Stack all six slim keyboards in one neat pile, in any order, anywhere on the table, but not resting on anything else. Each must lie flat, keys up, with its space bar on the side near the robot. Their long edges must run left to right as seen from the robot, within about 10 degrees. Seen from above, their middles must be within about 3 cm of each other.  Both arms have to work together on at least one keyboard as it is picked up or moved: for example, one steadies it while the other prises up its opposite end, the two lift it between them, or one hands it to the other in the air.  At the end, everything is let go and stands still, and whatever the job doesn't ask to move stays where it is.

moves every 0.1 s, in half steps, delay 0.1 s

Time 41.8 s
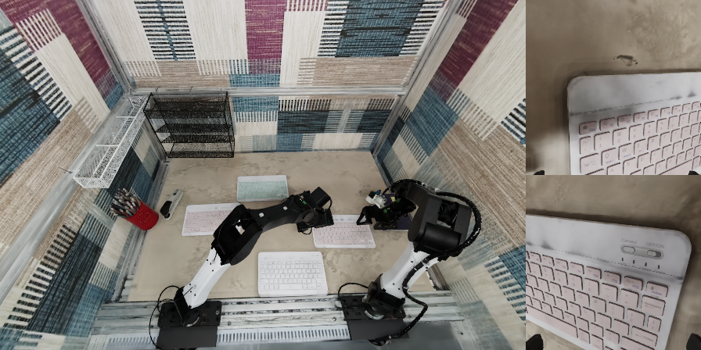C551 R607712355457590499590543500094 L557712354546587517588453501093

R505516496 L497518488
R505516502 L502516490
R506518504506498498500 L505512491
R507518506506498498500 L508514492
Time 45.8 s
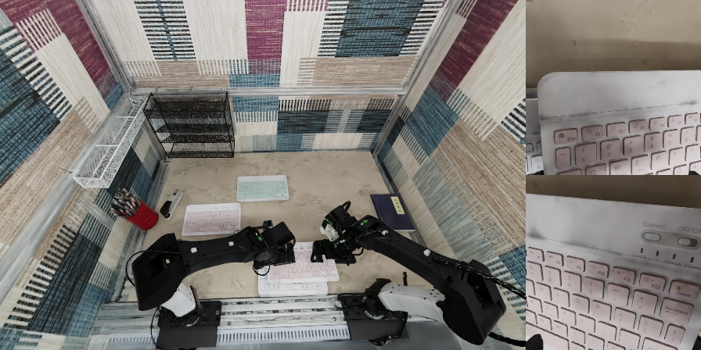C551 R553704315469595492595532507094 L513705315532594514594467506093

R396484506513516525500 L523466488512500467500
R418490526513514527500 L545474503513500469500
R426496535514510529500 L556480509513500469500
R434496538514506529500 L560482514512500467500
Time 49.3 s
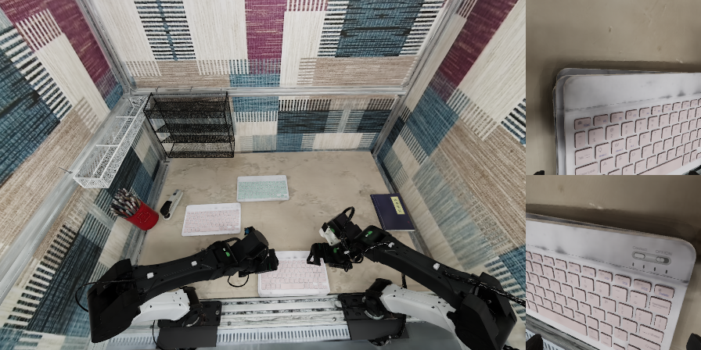C551 R550704315458591499591542503094 L502704312546587519588452503093

R480480582504500500500 L476494582
R473488611507500501500 L467500607498504505500
R465496634508500503500 L459508630496508506500
R459498645510498504500 L460508634496514506500
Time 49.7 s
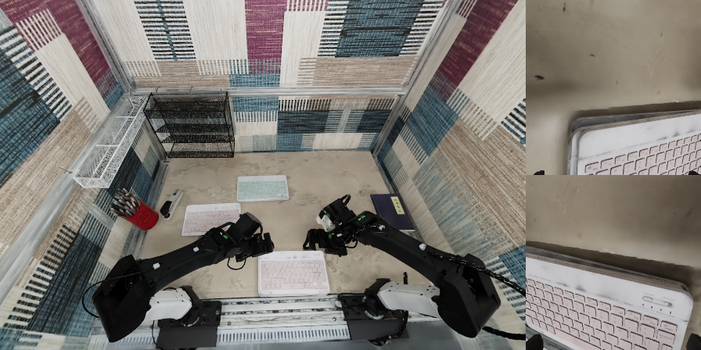C551 R547701329459591502591541500094 L498701328545587523588452509093

R454496656514496507500 L460510634497516503500
R453498658516496506500 L461510631497518503500
R454502656514498507500 L461514629497516503500
R457506652513498505500 L461516629497514503500
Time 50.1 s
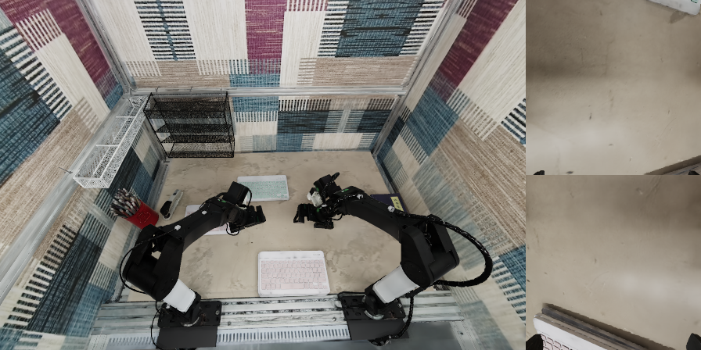C551 R540700355457590509590543500094 L490701354543588523589455509093

R459510651511500506500 L459520630494514502500
R459514651510500504500 L458522628493512503500
R459520651510500504500 L456526629491510504500
R459524647508500503500 L456530624491510504500
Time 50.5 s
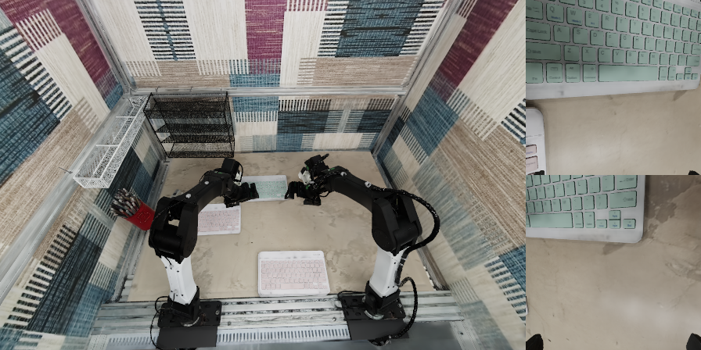C551 R533700382454587517589546502094 L483701381542588524590456506093

R467530633505500502500 L458534613488508503500
R472534620503502501500 L459538599486508504500
R484542582 L470544562484506502500
R491546551495500498500 L481548532483506501500
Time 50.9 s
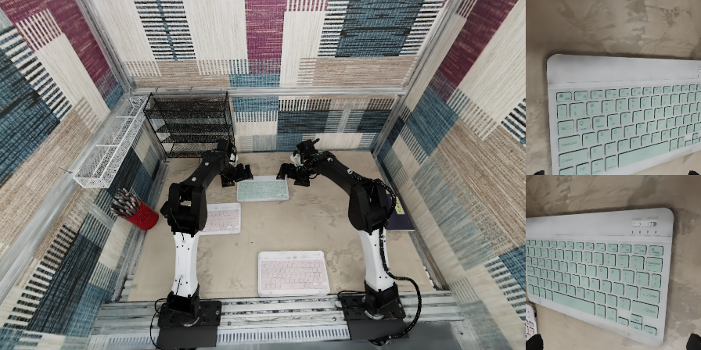C551 R525701407452584525587549505094 L476702406540588526590457503093

R502562514490498496500 L491560495480504500500
R504570498490498496500 L499570483482504499500
R508562492492498497500 L500562478485502500500
R506552493492498497500 L499552483488502498500
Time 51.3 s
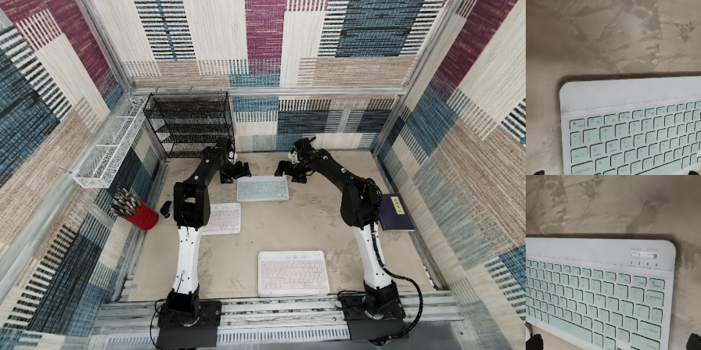C551 R524705412452584525587549504094 L475706410540589523591459503093

R507544495495498498500 L501544487490502498500
R506536498 L500540489490502498500
R506536498 L500538489490502498500
R507538495495498498500 L500538489490500498500
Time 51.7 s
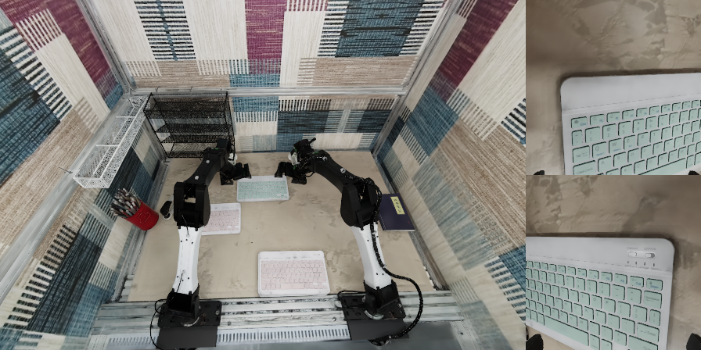C551 R524706412452584525587549504094 L475707409540589522591459503093

R506536493495498498500 L500534489491500499500
R504528494495498498500 L499524492
R500514496 L498510496
hold
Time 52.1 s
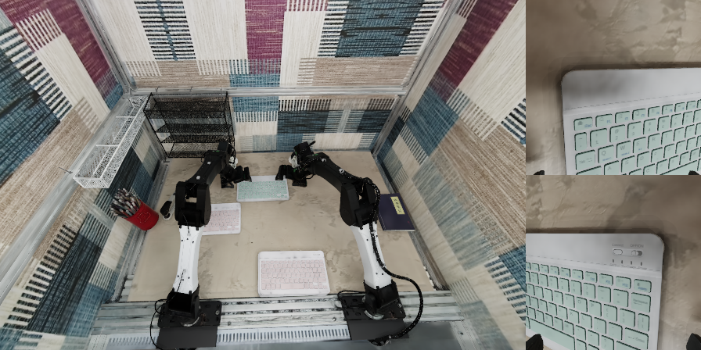C551 R525711411453585523588547503094 L475712408540590518591458505093

R496492500
R498492501
R498492501
R498492501
R498492501
R498492501
R498492501
R498494501
R498494501
hold
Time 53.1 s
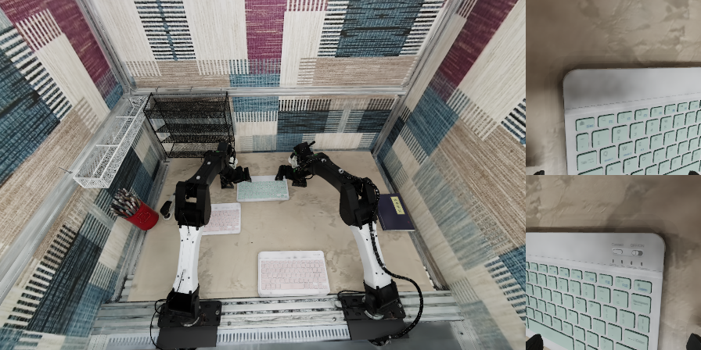C551 R525711411453585522588548503094 L475712408540590518591458505093

hold
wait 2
R503506501 L498502501
R503512501 L496508502
R502518499 L496514502
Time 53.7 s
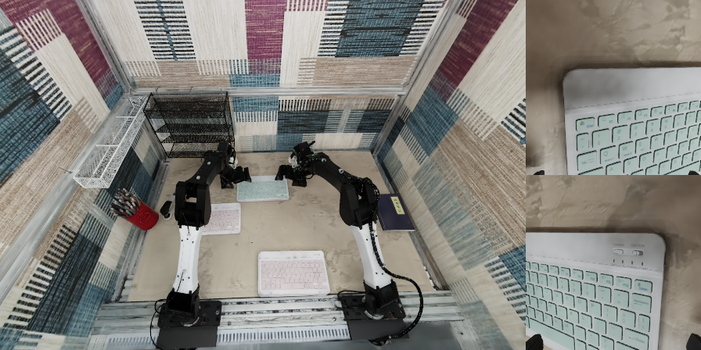C551 R525711411453585522588548503094 L474713407540590517591458505093

R501526497 L497518503
R500532496 L497520503
R502536495 L498520505
R501536497 L498524505
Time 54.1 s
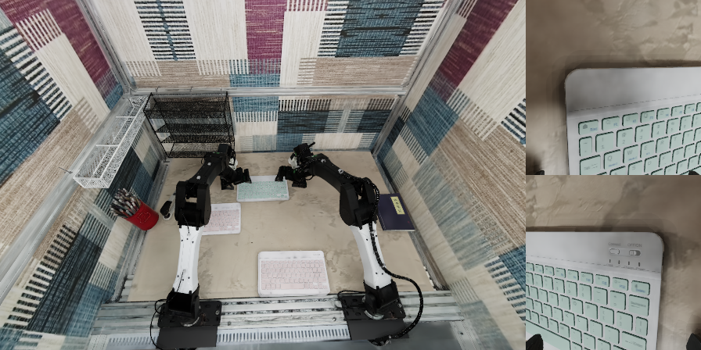C551 R525713411453585522588548503094 L474715407540590517591458505093

R500536500 L498526505
R491530499 L506524504
R484526498 L512522504
R479526496 L519520503
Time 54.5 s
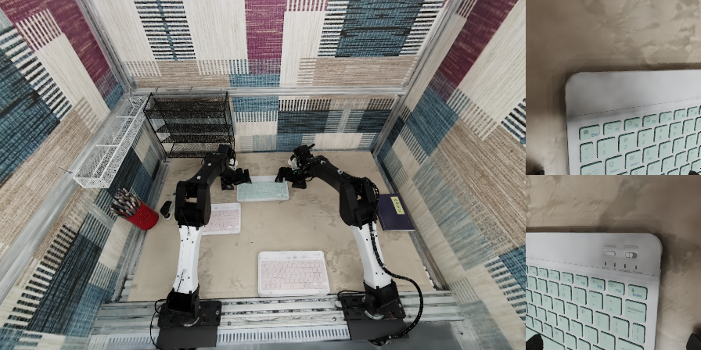C551 R525714411453585523588548504094 L474715408540590519591458504093

R477526497 L524520501
R472524494 L526520500
R470522495 L532518500
R472520494 L535516501
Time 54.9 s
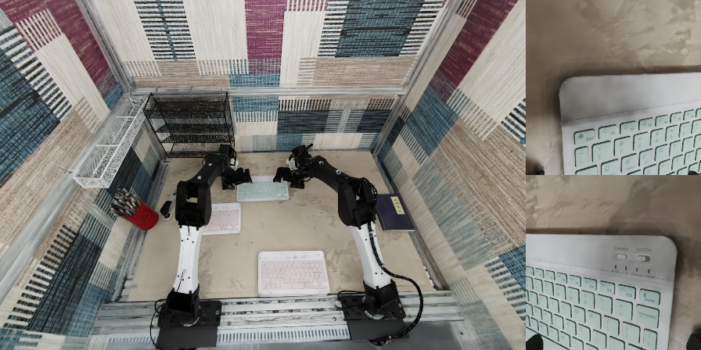C551 R522714411452584524587549504094 L476715408541589519591458504093

R472518496 L535514501
R472516494 L536510502
R470512495 L539506501
R458502494 L550500501
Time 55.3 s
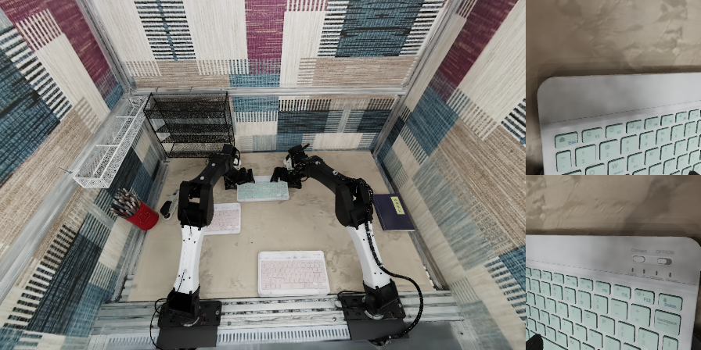C551 R520714411453585524588548503094 L478715409539590519591459505093

R446494490 L563492500
R438482487 L569480499500504494500
R430472484499496507500 L575470499501504491500
R432458483499492509500 L572454496502506488500
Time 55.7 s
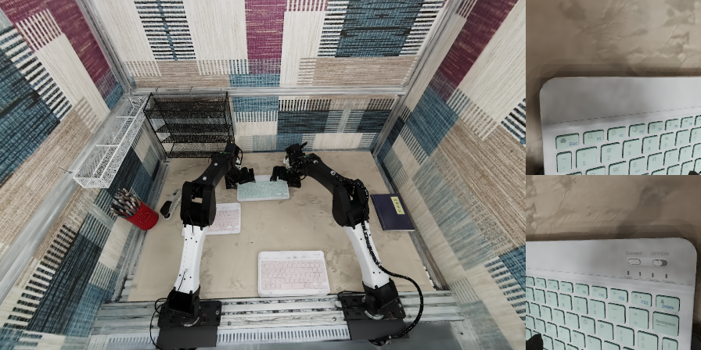C551 R520714413458588524590543500094 L479715409535592519593463508093

R434450482501490513500 L572444496501508487500
R435440479499490513500 L571434494500510485500
R438436476499490513500 L570430492500510485500
R442424459499490513500 L573434472500510485500
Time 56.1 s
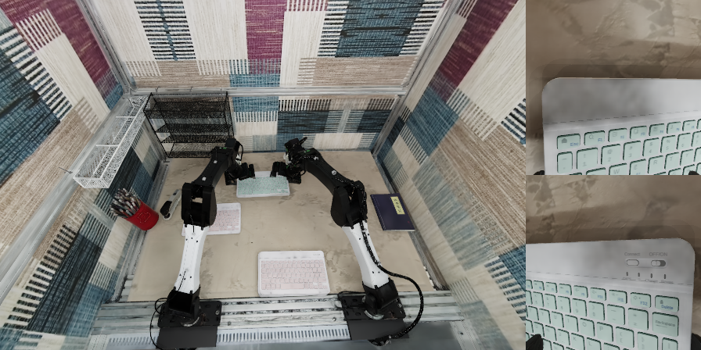C551 R519707414460588526591542499094 L479708411533592521593465509093

R446420442497488514500 L578440452498510484500
R454434406497488514500 L588446416496512484500
R462430382502490516500 L598424398504512483500
R465436369508492520500 L605424389514512481500
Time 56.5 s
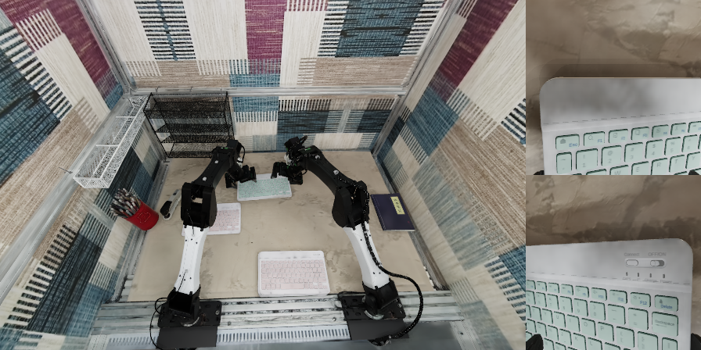C551 R521705405463591519592538496094 L481708401532594512594467511093

R461444386519494525500 L606434400522508480500
R460456400522494528500 L601446410526506478500
R463464401522494528500 L600452413523506477500
R466458402522494528500 L600450413522506476500
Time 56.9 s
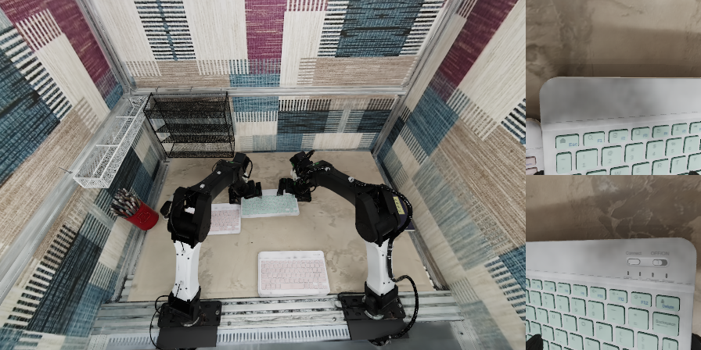C551 R527704382465592516593536495094 L487707379530595509595469510093

R470448402522496528500 L596442414524506475500
R473444403523496529500 L594438413523506473500
R476446402521496530500 L591438412522506474500
R480450400519496529500 L590444410519504473500
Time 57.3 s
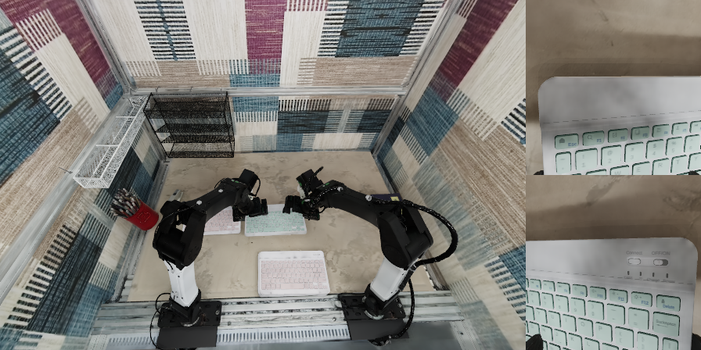C551 R533703361465592518593536495094 L493706359529595510595470507093

R484454400518496527500 L587448407519504473500
R486458398515498526500 L587448407517502473500
R487460397515498526500 L589448407517502473500
R488464399513500525500 L590448408517500473500
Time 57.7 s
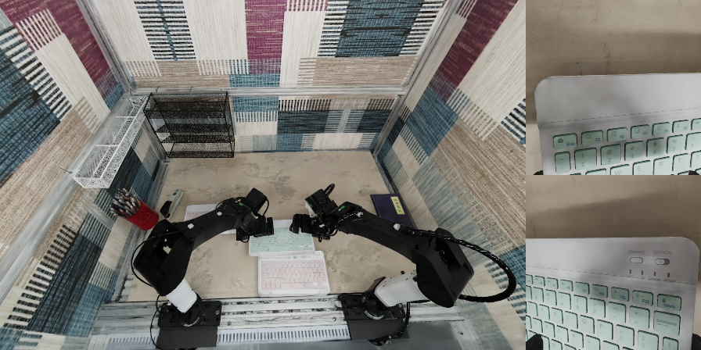C551 R538701341464591520593538497094 L498705338529595511595470504093

R491466395512502523500 L593450405514500472500
R492470402509502522500 L592452414514498470500
R491476406507504523500 L591452423513496469500
R482484436506506524500 L588458450512494467500
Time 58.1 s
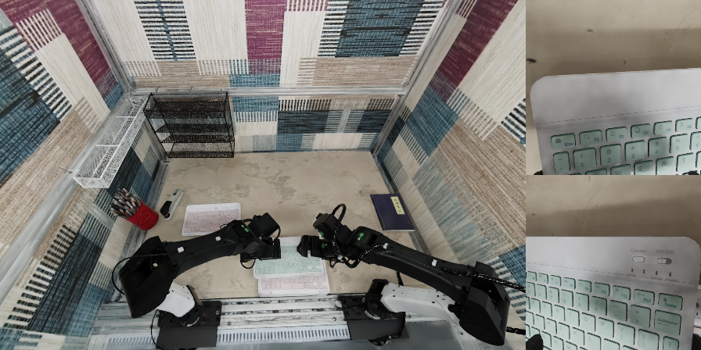C551 R543699322462590523592538501094 L503705319527596511596473500093

R474492459505506522500 L584462472512494467500
R463498489505508522500 L582468500513494464500
R456504503505506522500 L584474515513496464500
R455504512506504524500 L579478523513496464500
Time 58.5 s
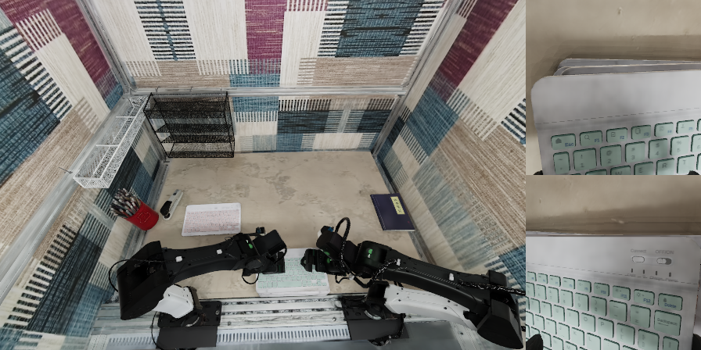C551 R545702313464590522593537499094 L505707310526596511596473501093

R452504516509502527500 L575484523514498466500
R453500517512500528500 L568488522512500467500
R456500518512500530500 L563490521513500469500
R465502519512500528500 L552492520511500469500
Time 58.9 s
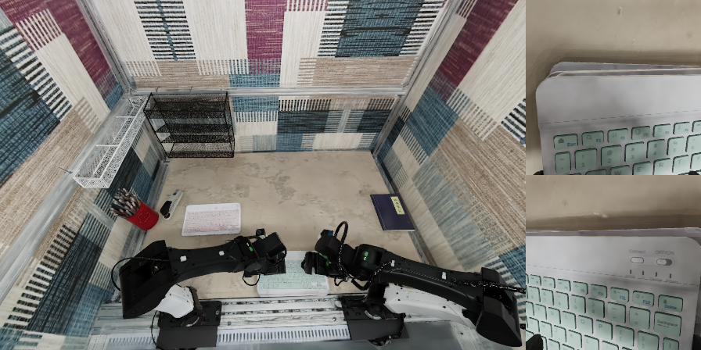C551 R546707312465591522593536497094 L506710310528595513596471502093

R474502520512500528500 L541494520511500469500
R491496519512500528500 L521492519510500472500
R507492517510498524500 L503486518510500476500
R521488513509498516500 L492482516508502482500
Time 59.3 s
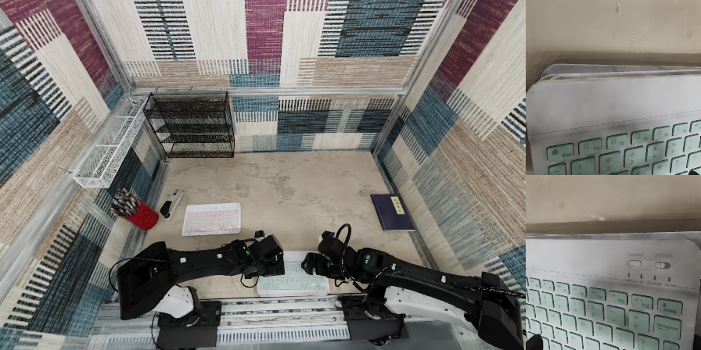C551 R546709313459588523590543497094 L506712311535593514593464502093

R528488506506496508500 L482478514506502489500
R524500496503494501500 L489478509506504493500
R520510492500494496500 L496482506505504496500
R513516490498494494500 L498492501
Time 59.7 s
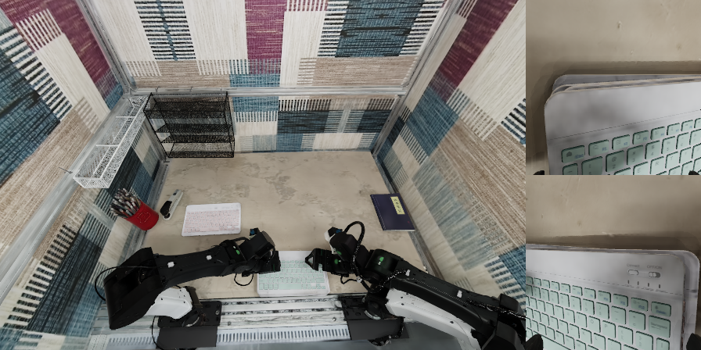C551 R549705315452583527586550499094 L504710312541590516591458502093

R510516494498498494500 L496496502
R509516496 L496496502
R507514497 L496496502
R507512497 L497496503
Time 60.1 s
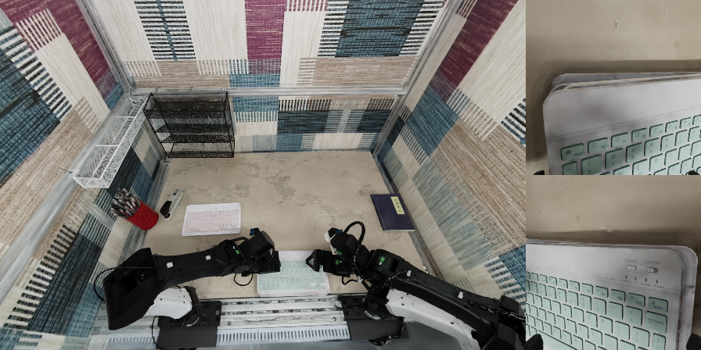C551 R549705314452584526587550500094 L504710312541590516591458500093

R506508498 L499494503
R502504499 L499494503
L501496502
hold
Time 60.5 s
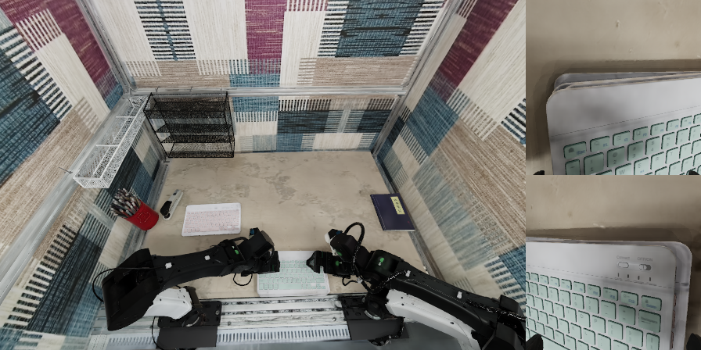C551 R550707314453585525587548499094 L504709312541590516591459500093

hold
hold
hold
hold
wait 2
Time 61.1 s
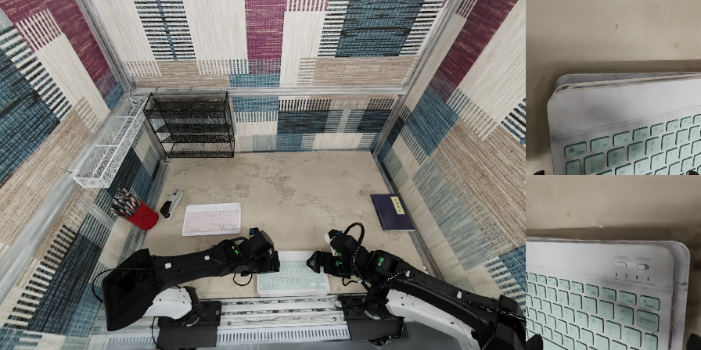C551 R550707314453585525588548499094 L504709312541590516591459500093

R485466515 L486494512
R470434526503500501500 L470488521
R430430551503498503500 L432484544
R402444571505498507500 L406486554496502502500
R380472582502498506500 L381494563493506503500
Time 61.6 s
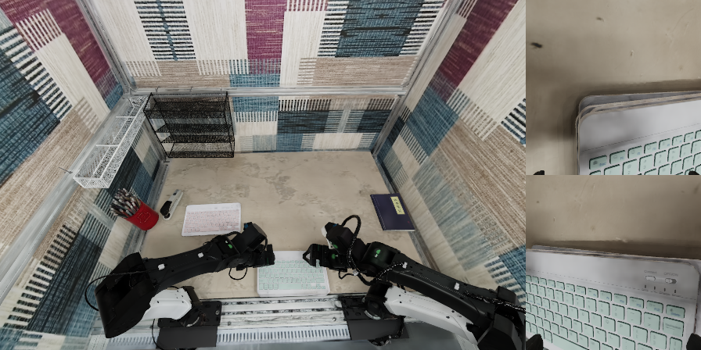C551 R544700319454585525588548500094 L497707320540589520591458504093

R367478592504498509500 L373502555490512506500
R353468600506498515500 L375500554490518502500
R347462605510498520500 L386496558491522499500
R348468602508498518500 L388500560491524499500
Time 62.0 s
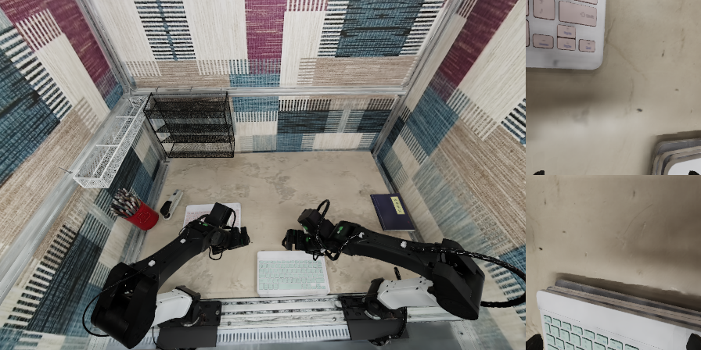C551 R526702332456587522589545499094 L473706334535591521592462512093

R352478596506496515500 L391502561492526497500
R355484593504496514500 L389502561494524496500
R356488590501496513500 L388504564494522496500
R359494587500494511500 L388506564494520496500
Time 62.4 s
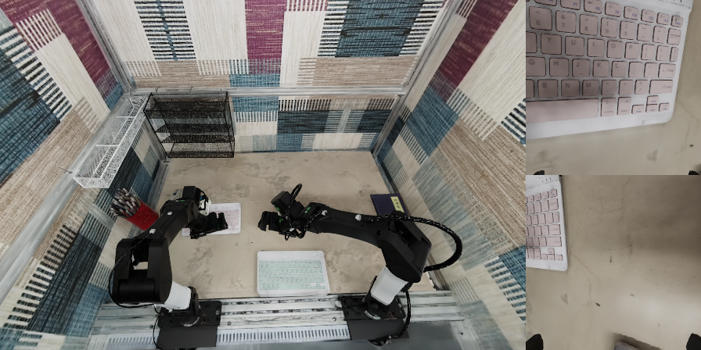C551 R504701349452584525587549501094 L451706347533593517593465511093

R360500584499494509500 L389510566493518494500
R372510573496494506500 L397514560493516494500
R385518561494494502500 L406516554492514492500
R417526539494494500500 L438518532492512492500
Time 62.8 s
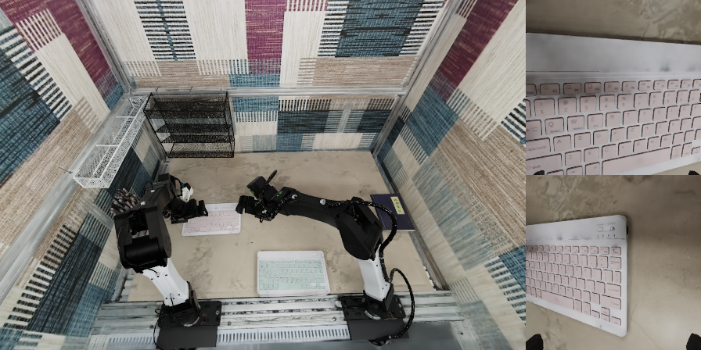C551 R481701366448581527585553503094 L429708362531594515594467508093

R442532522493494499500 L460522519492510490500
R474542500492494497500 L490526498492508490500
R484548492493496499500 L503532492492504490500
R491538489496496500500 L511526489492502490500
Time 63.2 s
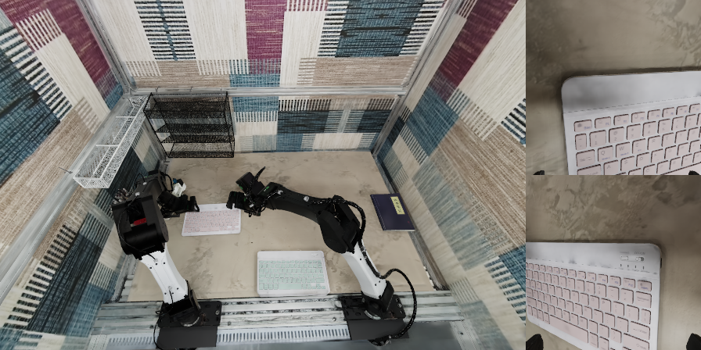C551 R473705371448581525585553503094 L420710367532594513594467505093

R491526489 L511520491494500492500
R490520491 L511518491494500492500
R488516492 L511516491494500492500
R488516492 L511516491494500492500
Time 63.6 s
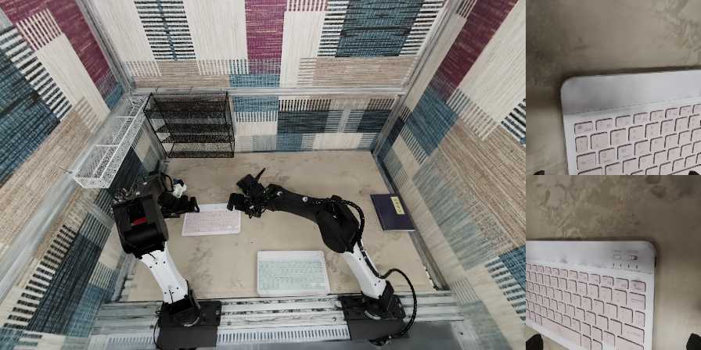C551 R473707371448582525585553503094 L420711367532594513594467505093

R490516491 L511516491494500492500
R490514491 L511514491494500492500
R493510494 L510510492497500493500
R497504497 L507504495
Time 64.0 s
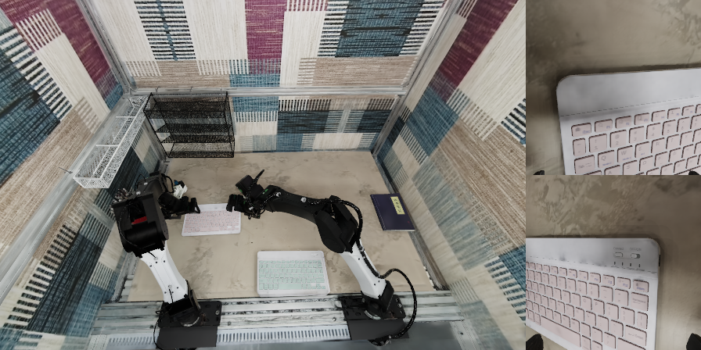C551 R472709370447582524585553504094 L421713366534593511594465505093

L503500497
R499494503
R499494503
R499496503
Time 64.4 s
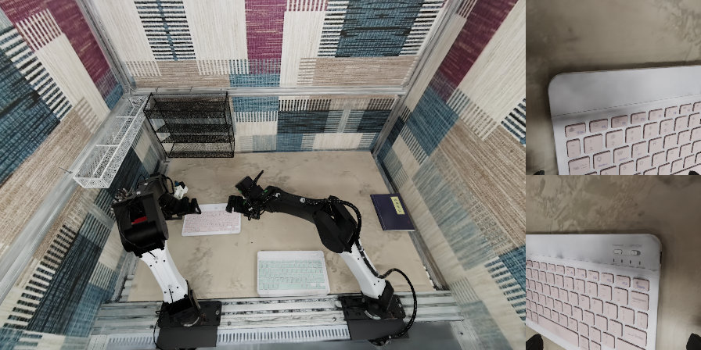C551 R472710370447582523585553504094 L422713366536593511593464505093

R499496503
R499496503
R499496503
R499496503
R499496503
R499502503500498500500 L495506498
R496510502 L491510495498498501500
R496516502 L492516492
R497524499 L495520493
R498528496 L498522496
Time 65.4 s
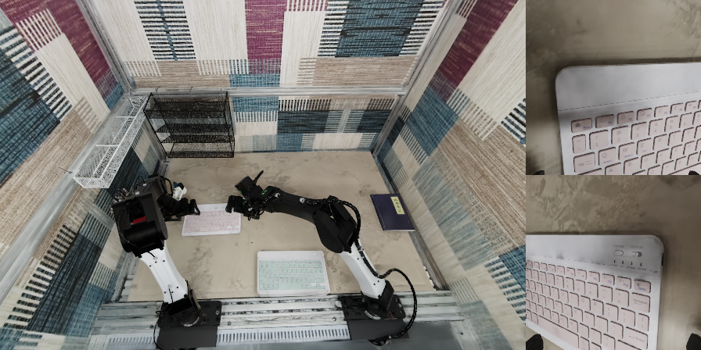C551 R471710370447582523584554504094 L421714365536593510593463507093

R500530496 L498522501
R503536492 L497522503
R505544491 L495522504
R498540490 L502520506
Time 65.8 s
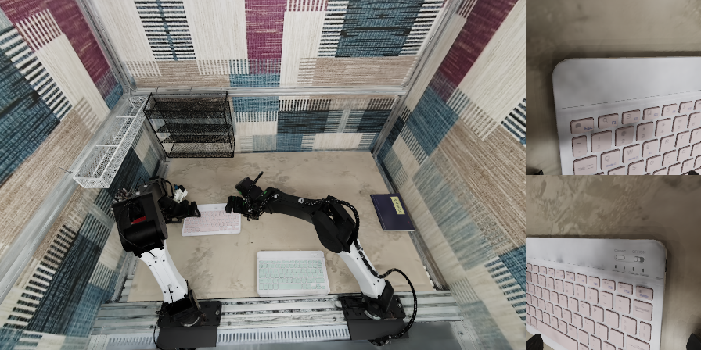C551 R471712370446581524584555505094 L421716364537593509593463507093

R489532489 L508518503
R483522490 L512516504
R478520490 L517514504
R480520489496498495500 L521514504
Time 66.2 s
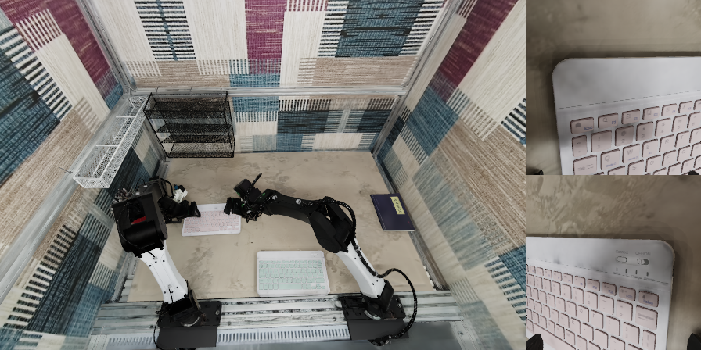C551 R468714370445580524583555506094 L421716364536593510593463507093

R486520488495500493500 L526512504
R488518488493502494500 L532512504
R488514488493502494500 L539510505
R481510486493502494500 L545508505
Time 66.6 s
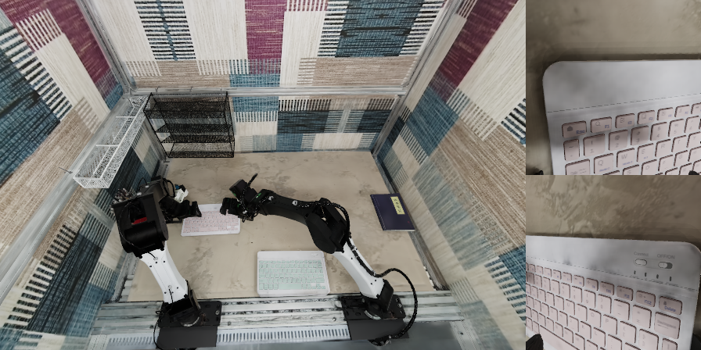C551 R465714370445580523583556507094 L422716364534593511593465507093

R477506486495502493500 L549504503
R470498486 L555500503
R463488483 L564494504500502494500
R459476480 L568484502500502489500
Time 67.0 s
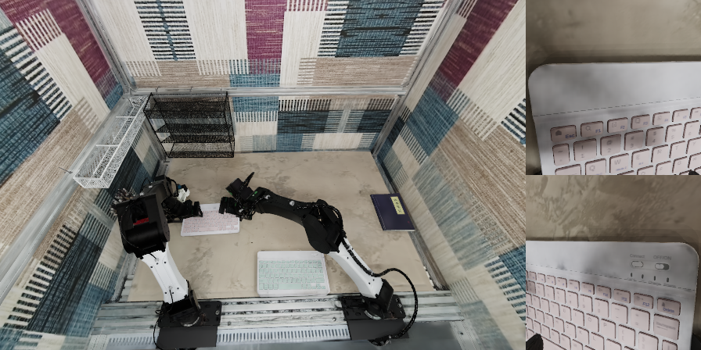C551 R464714371450583524586551504094 L423717364529595511595470508093

R456464477499496507500 L571474503501502487500
R454448474498494512500 L565460501501502482500
R452430472499492518500 L559446501501502482500
R463394463500492522500 L566422492504502483500
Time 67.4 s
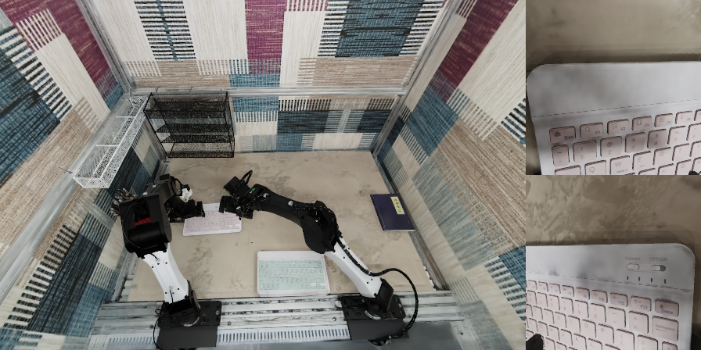C551 R465714372456587523590545502094 L425717364528596509595472509093

R476362454500492522500 L577400487506504484500
R511356433503494523500 L609398470508506484500
R536350416504494526500 L634408453506506484500
R555372403508494529500 L655440431502504484500
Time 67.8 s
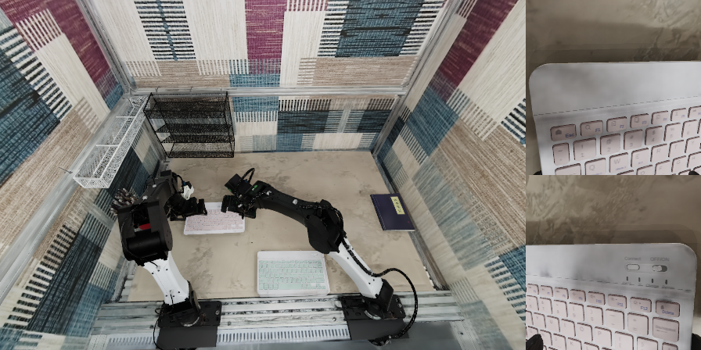C551 R472708367460589521591541500094 L432707361528596510596472507093

R555398414509496533500 L656462422499500483500
R549424425513498536500 L654474423500498485500
R544434430513498536500 L652474432505496485500
R541434433514498538500 L649472442507496486500
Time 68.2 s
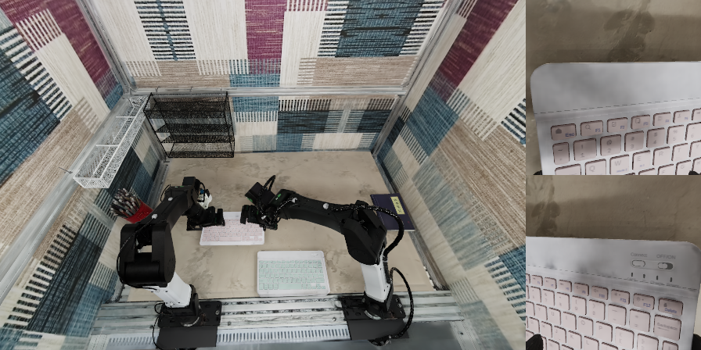C551 R493702351463591518592538499094 L453704347529596505596471503093

R540428436516498539500 L649470447509494485500
R542426439517498541500 L648468449511494485500
R544428438516498539500 L650468448512492482500
R544430440516498539500 L651466452511490480500
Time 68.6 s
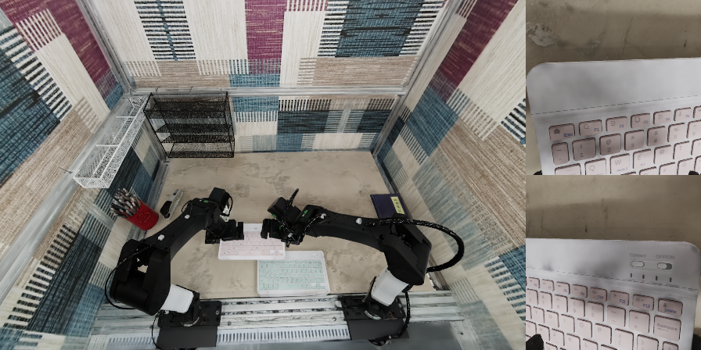C551 R512702337463591519593538497094 L472703333526596502596474500093

R547434441514498538500 L653466456513490479500
R551440440513500536500 L659464460514490477500
R556446436512500534500 L666460461515490474500
R554456436509500531500 L667460469516488472500
